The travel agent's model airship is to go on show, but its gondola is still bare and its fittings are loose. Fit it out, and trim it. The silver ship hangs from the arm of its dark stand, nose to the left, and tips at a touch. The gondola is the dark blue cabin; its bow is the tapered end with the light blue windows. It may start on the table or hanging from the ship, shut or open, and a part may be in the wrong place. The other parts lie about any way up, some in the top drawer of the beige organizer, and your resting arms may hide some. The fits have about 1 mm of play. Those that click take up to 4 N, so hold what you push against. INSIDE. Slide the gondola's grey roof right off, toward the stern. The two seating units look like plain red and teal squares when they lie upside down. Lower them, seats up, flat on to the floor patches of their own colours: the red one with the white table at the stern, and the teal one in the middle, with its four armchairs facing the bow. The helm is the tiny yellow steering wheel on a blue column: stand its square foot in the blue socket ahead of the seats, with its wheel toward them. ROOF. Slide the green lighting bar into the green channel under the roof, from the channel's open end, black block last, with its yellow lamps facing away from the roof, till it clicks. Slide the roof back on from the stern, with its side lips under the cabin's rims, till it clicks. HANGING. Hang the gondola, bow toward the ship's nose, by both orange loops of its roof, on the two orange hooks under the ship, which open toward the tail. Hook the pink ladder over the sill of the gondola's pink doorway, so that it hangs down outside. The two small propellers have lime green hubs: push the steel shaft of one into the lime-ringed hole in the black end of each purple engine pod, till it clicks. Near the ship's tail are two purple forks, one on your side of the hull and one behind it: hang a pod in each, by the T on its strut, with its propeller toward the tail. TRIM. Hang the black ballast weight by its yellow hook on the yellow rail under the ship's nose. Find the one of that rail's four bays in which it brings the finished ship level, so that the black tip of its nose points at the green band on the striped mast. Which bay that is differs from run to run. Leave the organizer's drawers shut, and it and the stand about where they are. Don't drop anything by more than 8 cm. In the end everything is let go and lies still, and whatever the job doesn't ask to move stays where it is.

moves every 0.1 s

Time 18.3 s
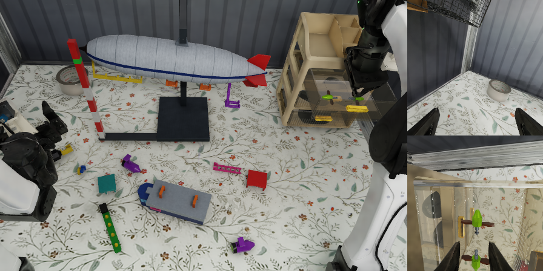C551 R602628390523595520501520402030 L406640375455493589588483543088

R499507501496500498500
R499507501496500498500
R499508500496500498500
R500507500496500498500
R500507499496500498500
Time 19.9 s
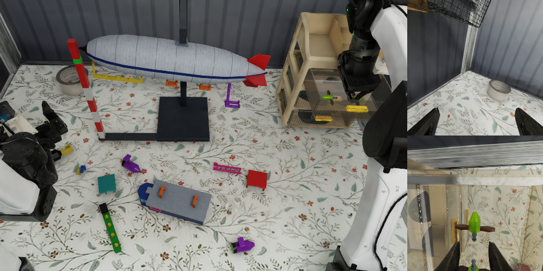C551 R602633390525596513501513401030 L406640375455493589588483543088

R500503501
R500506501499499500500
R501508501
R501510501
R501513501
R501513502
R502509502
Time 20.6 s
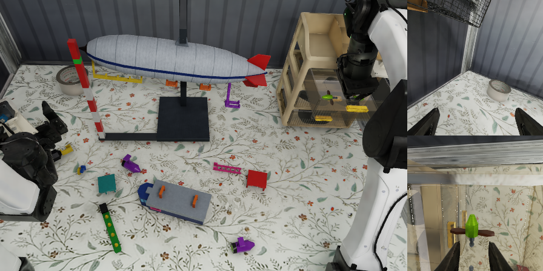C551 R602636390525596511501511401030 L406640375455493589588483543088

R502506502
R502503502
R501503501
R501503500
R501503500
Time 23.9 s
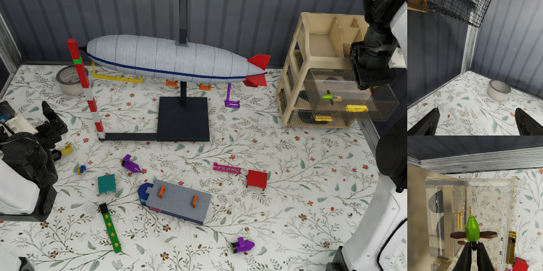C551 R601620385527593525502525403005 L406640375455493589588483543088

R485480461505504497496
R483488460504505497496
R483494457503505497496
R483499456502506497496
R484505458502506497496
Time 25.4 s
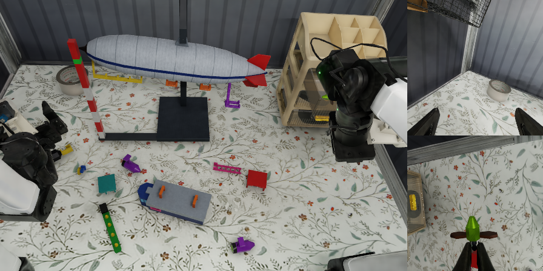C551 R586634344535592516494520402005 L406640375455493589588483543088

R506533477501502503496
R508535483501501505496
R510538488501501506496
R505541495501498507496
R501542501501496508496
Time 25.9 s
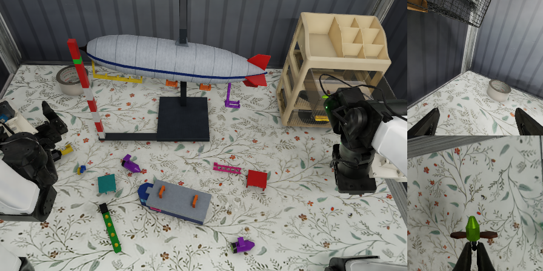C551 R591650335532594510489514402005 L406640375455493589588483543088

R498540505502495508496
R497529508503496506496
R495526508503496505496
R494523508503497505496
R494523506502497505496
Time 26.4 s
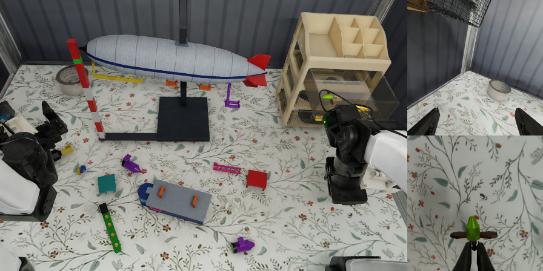C551 R590662335527596509491512401005 L406640375455493589588483543088

R495520504502498504496
R496517504503498504496
R496514503503498503496
R496513503502499503496
R496512503501499503496
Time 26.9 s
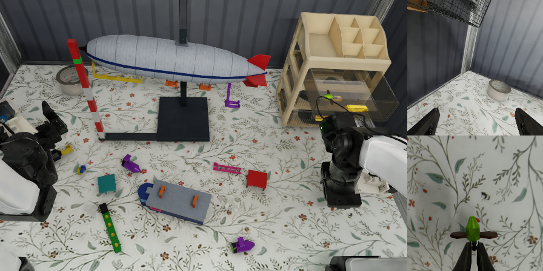C551 R590667336526596509492512401005 L406640375455493589588483543088

R496512502501498503496
R496512500501498503496
R497509499502499503496
R497506500502499503496
R497504500502499502496
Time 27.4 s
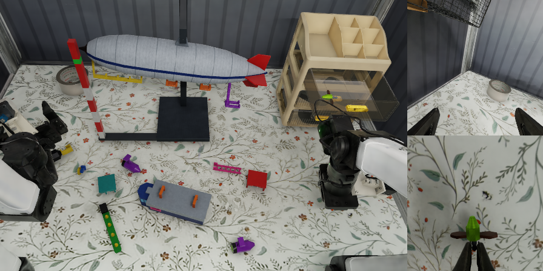C551 R589670337525596509492512401005 L406640375455493589588483543088

R497503500
R498503499
R498503498
R498502498
hold
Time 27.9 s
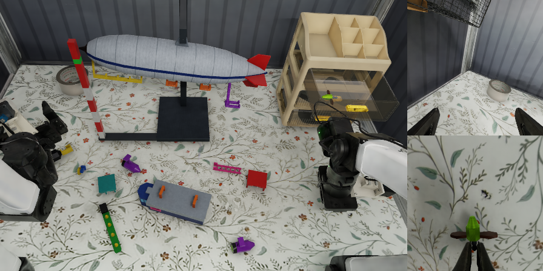C551 R589671336524597510493511401005 L406640375455493589588483543088

hold
hold
R500505500
R500510500
R500512500500499500496
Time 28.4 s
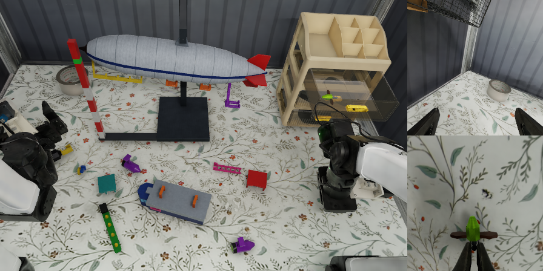C551 R589672336523597511493513401005 L406640375455493589588483543088

R500509501
R500508502
R501509502
R501511501
R500512500
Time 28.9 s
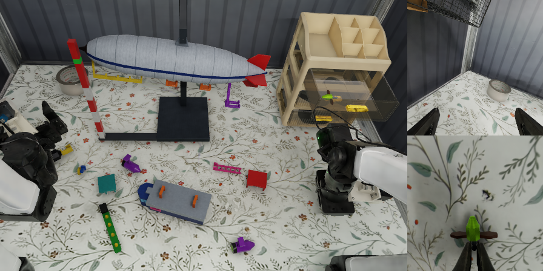C551 R589675336523597512494513401005 L406640375455493589588483543088

R500509501
R500505501
R500503501
R500502500
R500502500
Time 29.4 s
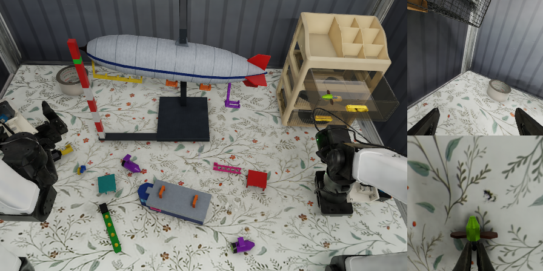C551 R589677337523597512494514401005 L406640375455493589588483543088

R500503499
R500502499
hold
hold
R500503500
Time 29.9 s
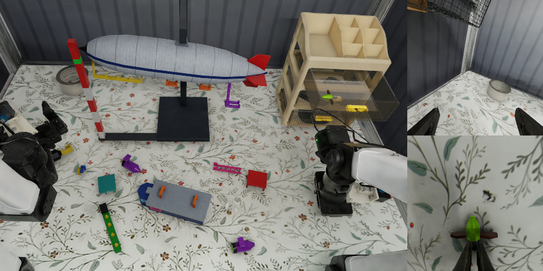C551 R589677336523597511494513401005 L406640375455493589588483543088

R500506500
R500508500
R500508500
R500500500
R500500500
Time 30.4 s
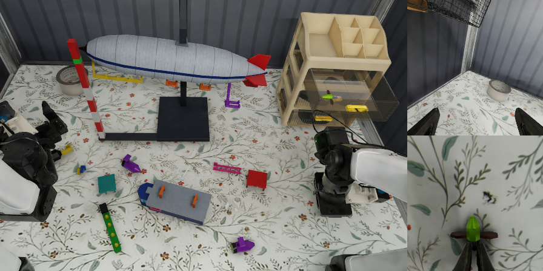C551 R589678337523597511494513401005 L406640375455493589588483543088

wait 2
R500500501500500500525
R500500501500500500525
R500500501500500500518
R499501498
R499501497
R499501497
R500501497
R500501497
R500500497
R499500497
R500501497
R500501497
R500501497
R500500498
R498494497
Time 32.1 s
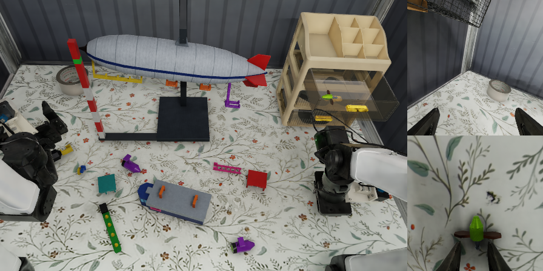C551 R589678337523597512494514401028 L406640375455493589588483543088

R497488496
R495480497
R493471503503500500500
R492458511507501501500
R491450514507501501500
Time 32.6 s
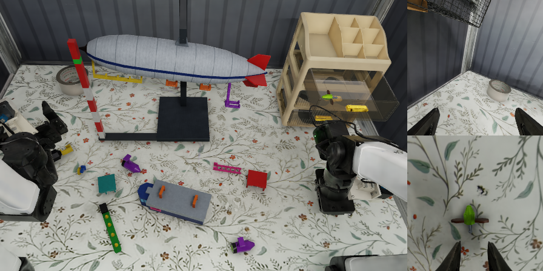C551 R587671335523597509495510401028 L406640375455493589588483543088

R492441521507501502500
R492436526507501503500
R494434529507502503500
R494436528506501503500
R495439529505501503500
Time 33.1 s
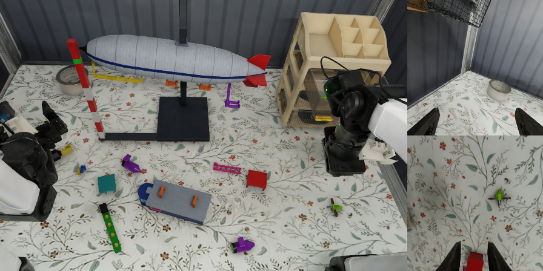C551 R585646348520597517493519402028 L406640375455493589588483543088

R497439530505500503500
R499441534506499503500
R501443537507498503500
R506448542507497503500
R509452547508495502500
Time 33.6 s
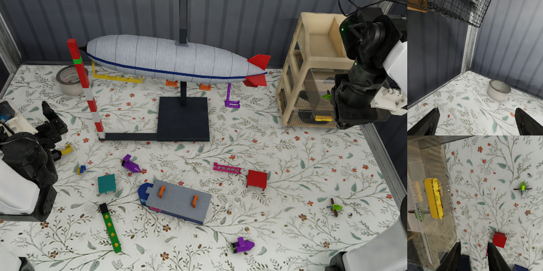C551 R585624364516596524493526404028 L406640375455493589588483543088

R511465547508493501500
R512477544507492500500
R511484539507492500500
R509487530507493500500
R508490527508493500500
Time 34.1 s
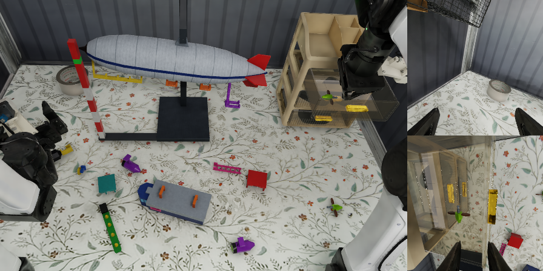C551 R589619378513595528498528404028 L406640375455493589588483543088

R509492525508493499500
R510493527509494499500
R509494528510495499500
R508492527510495499500
R507490525511496498500
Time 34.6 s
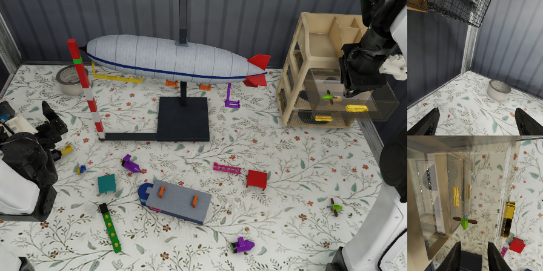C551 R591621383510595528503528404028 L406640375455493589588483543088

R507489525511496498500
R506489523510497498500
R507490523510497499500
R507490523510497499500
R506489520510497499500
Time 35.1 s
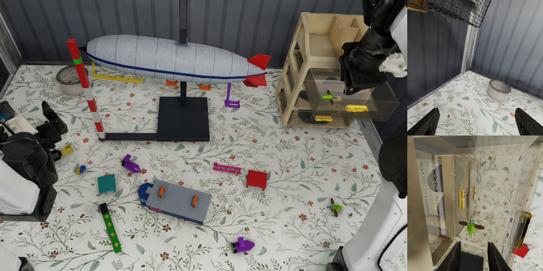C551 R593622386510595530505530405028 L406640375455493589588483543088

R504487518510498498500
R503487517509498498500
R503487516509499498500
R503487515509499498500
R503487514509499499500
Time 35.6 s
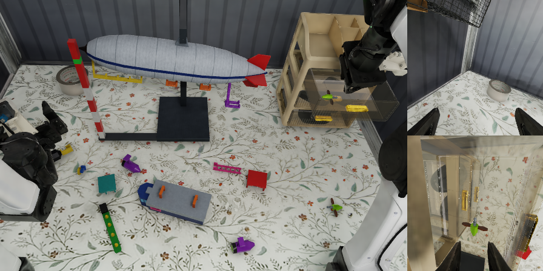C551 R593622388510594532506532405028 L406640375455493589588483543088

R503488513508499499500
R502490509506499499500
R501493505504500499500
R501497501
R501498499
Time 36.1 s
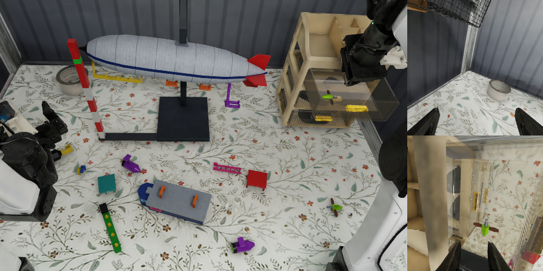C551 R593619391510592538507538408028 L406640375455493589588483543088

R500498498
R500499497
R500499497
R500499497
R500499497
R500499497
R500499497
R500500498
R500501498
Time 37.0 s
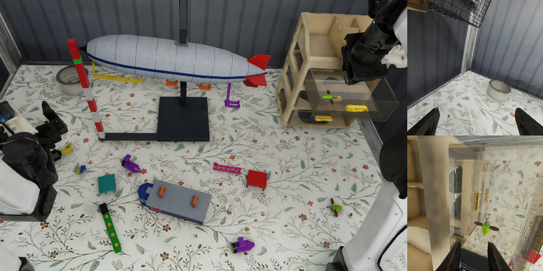C551 R593618391510591539507539408028 L406640375455493589588483543088

R500503499
R500503499
R500502499
hold
hold
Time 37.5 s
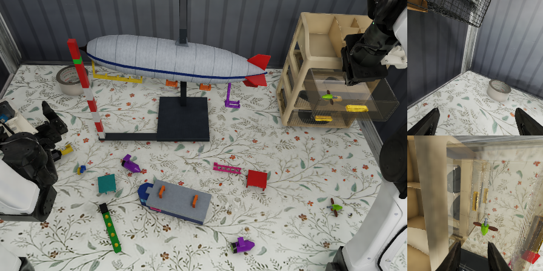C551 R593619391510592539507538408028 L406640375455493589588483543088

hold
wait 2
R500508501496500500500
R501516501492500500500
R501523503489500500500
R501528504488500500500
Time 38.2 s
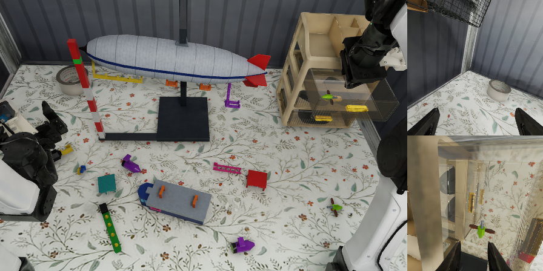C551 R594622390511594533507532406028 L406640375455493589588483543088

R500523503490500500500
R500519501492500500500
R499514502494500500500
R499514502494500500500
R499513503495500500500
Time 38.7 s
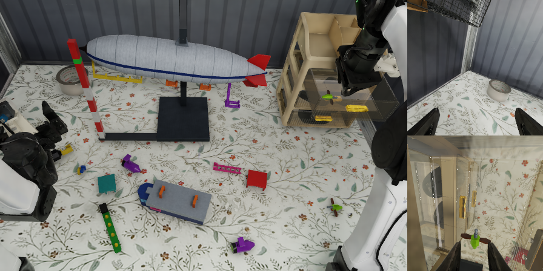C551 R594628390511596524507524403028 L406640375455493589588483543088

R498514503495500500500
R498514502495500500500
R497515502494500501500
R497515502494500501500
R497513503495500500500
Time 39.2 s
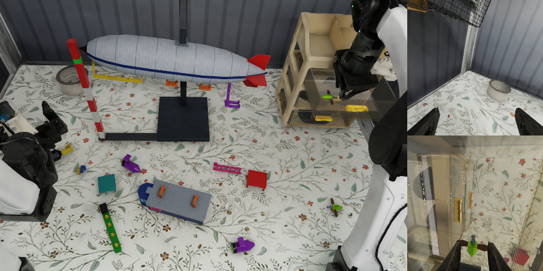C551 R595631390511597520506519402028 L406640375455493589588483543088

R497509502497500500500
R497506503
R497505502
R498505502
R498505502
R498505502
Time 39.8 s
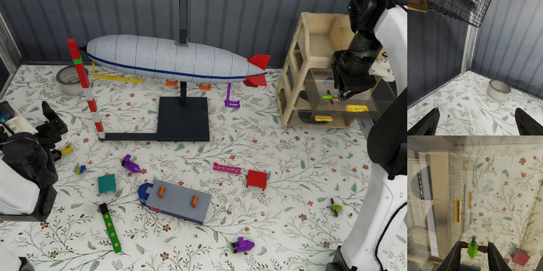C551 R594632391511598519506519402028 L406640375455493589588483543088

R499505502
R499502501
hold
hold
hold
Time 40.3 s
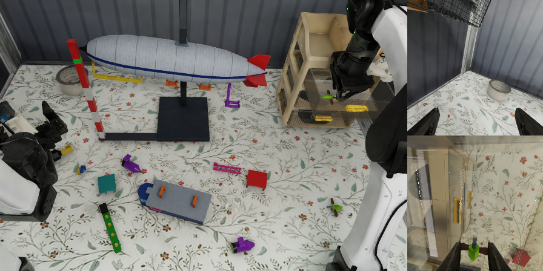C551 R594633391511598518506518402028 L406640375455493589588483543088

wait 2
R500504500
R500507501
R500508501
R499510501499499500500
R499510502
R499511502
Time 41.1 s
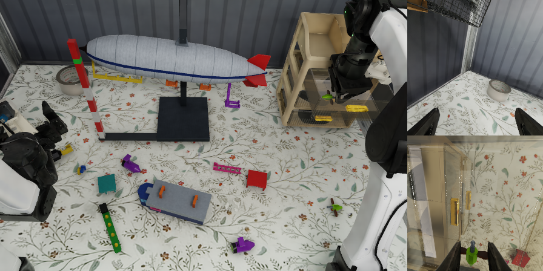C551 R593635391511598517506516402028 L406640375455493589588483543088

R500510501
R500506502
R500503502
R500502501
R500502501
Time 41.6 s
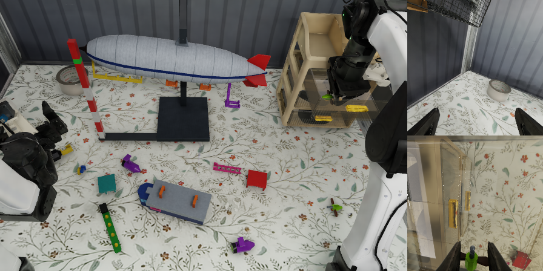C551 R593637391511598517506516401028 L406640375455493589588483543088

hold
hold
R500502499
R500502499
R500502499499500500472
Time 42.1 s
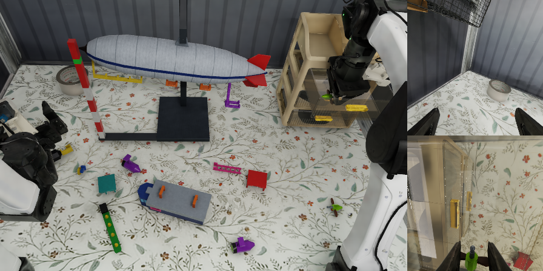C551 R593637391511598518506517402020 L406640375455493589588483543088

R500502499499500500472
R500501499499500500489
hold
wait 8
R500492500502500500497
R500484499503500500497
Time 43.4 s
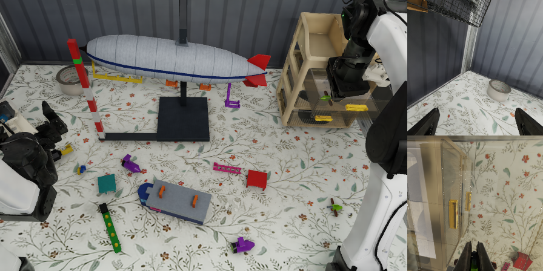C551 R593637391511598517506517402004 L406640375455493589588483543088

R500477499505500500497
R500471499507500500497
R500469497509500500497
R500465496511500500497
R499460495514500500497
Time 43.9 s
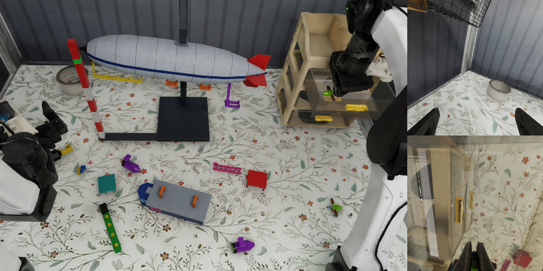C551 R593632391512597521507521402004 L406640375455493589588483543088

R498456494516500500497
R489454488514496502497
R480454485512493504497
R472462477508489506497
R468469468505486507497
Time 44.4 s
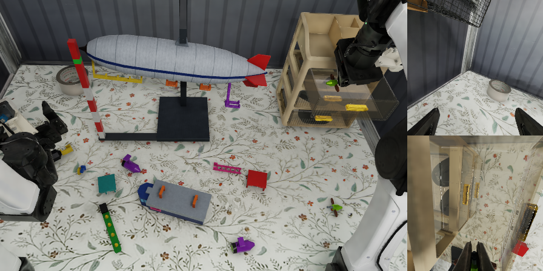C551 R589620387508595532511531405004 L406640375455493589588483543088

R467473462503485507497
R476480469502488505497
R479489468502487505497
R481499464501486504497
R480503457501484504497
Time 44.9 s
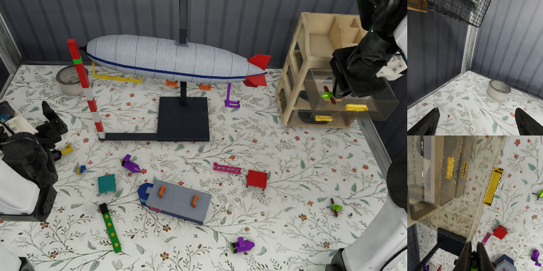C551 R581618372500596528524527407004 L406640375455493589588483543088

R483494471505487503497
R484498476506486502497
R484507477506485501497
R483517471504482501497
R483520475504480500497
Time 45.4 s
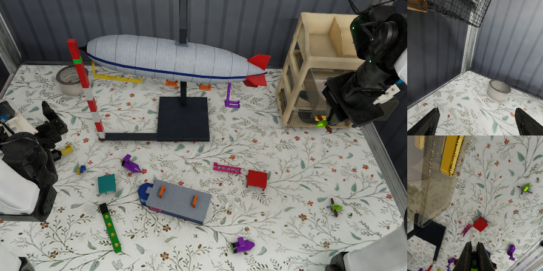C551 R575625359495597523539523411004 L406640375455493589588483543088

R483521481506479499497
R484522488506480499497
R485525490505481499497
R486526492506482498497
R486529491506482498497
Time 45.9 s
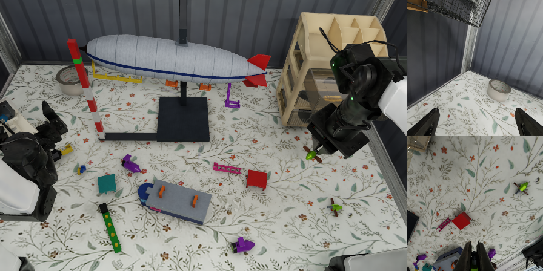C551 R570639350493598518560518422004 L406640375455493589588483543088

R490517497507486499497
R493517497507488498497
R493520496507487498497
R491529488505486497497
R493520493505489498497
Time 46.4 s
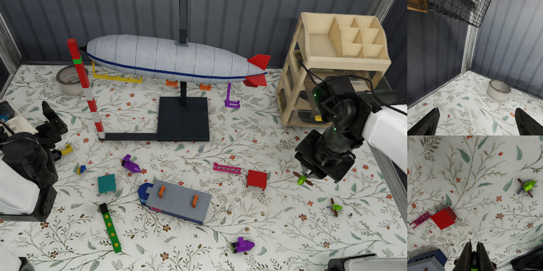C551 R567651343494599514573514433004 L406640375455493589588483543088

R493519494506489498497
R494521493507489498497
R493527487506488497497
R494520491505491498497
R495515496506492499497
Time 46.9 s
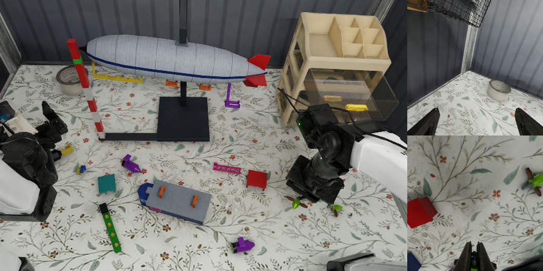C551 R564662336497599511581509443004 L406640375455493589588483543088

R496512499506494499497
R496513496506494499497
R496511497505494500497
R497508499505495500497
R497506501505496501497
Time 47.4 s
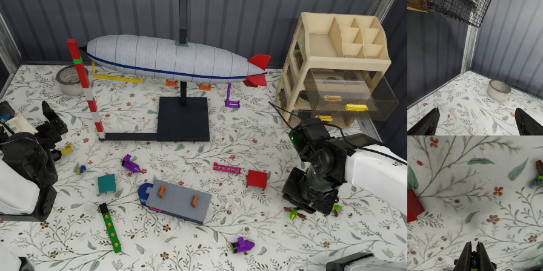C551 R564668333499599511585507448004 L406640375455493589588483543088

R497505500505496501497
R497505500505497501497
R497504500505497501497
R496504500505497501497
R497502501505498501497
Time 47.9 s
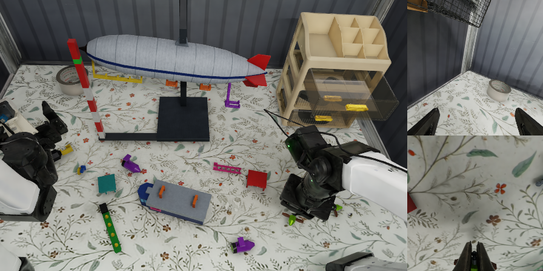C551 R563671331500599511587506451004 L406640375455493589588483543088

R498500502504498501497
R498498504504499502497
R498497504504499502497
R498497504504499502497
R498498504504500502497
R499498503504500502497
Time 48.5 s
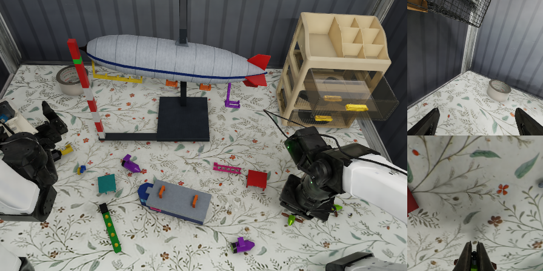C551 R563671332499599514588507452004 L406640375455493589588483543088

hold
hold
hold
R499506500
R499510499
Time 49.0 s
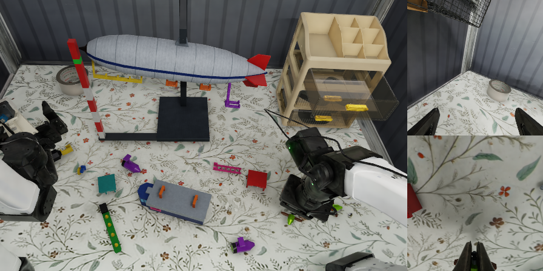C551 R563672332498599516588509453004 L406640375455493589588483543088

R499512499
R499509500
R498508502
R498508502
R499510501
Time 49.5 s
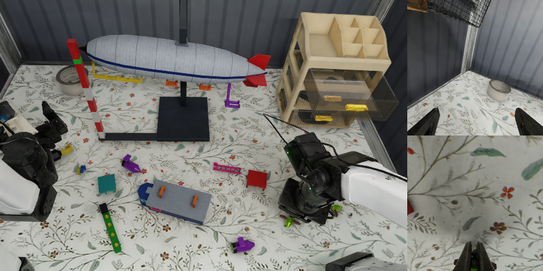C551 R563675332498599516588509453004 L406640375455493589588483543088

R499510501500500501497
R499508501
R498505501
R498502501
R499502500
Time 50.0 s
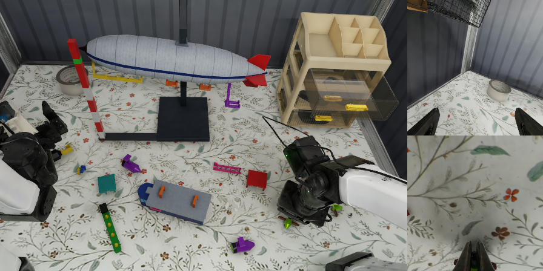C551 R562677332498599517588510453004 L406640375455493589588483543088

R499502499
R499502499
R499502499
hold
hold
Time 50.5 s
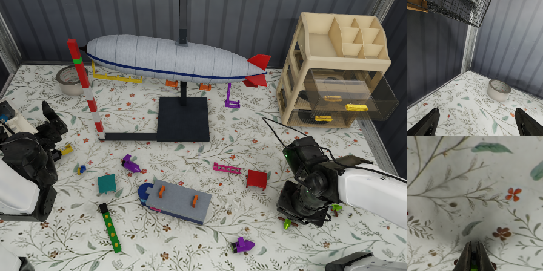C551 R562678332497599516588510453004 L406640375455493589588483543088

R500502500
R500505500
R501508500
R501508500
R500500500
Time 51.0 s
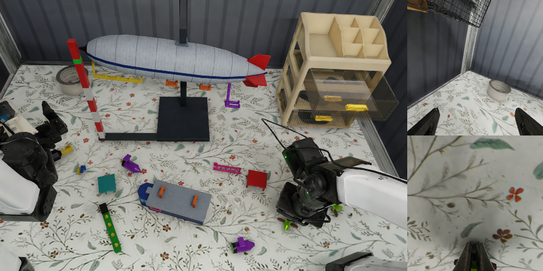C551 R562679332497599516588510454004 L406640375455493589588483543088

hold
R500499500
hold
R500499500500500500525
R500499500500500500525
R500499500500500500518
R502500498
R502500498
R502500498
R502500498
R502500499
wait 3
R501493498
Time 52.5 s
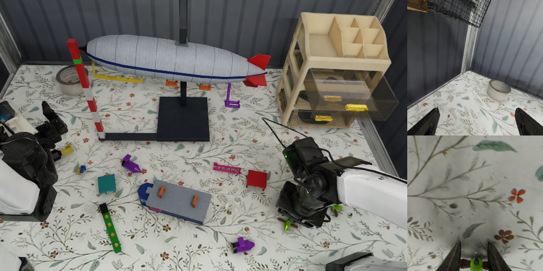C551 R562679332497599516588511454028 L406640375455493589588483543088

R501487497
R501477497
R499470500
R503463507507499499486
R509461510511497497486
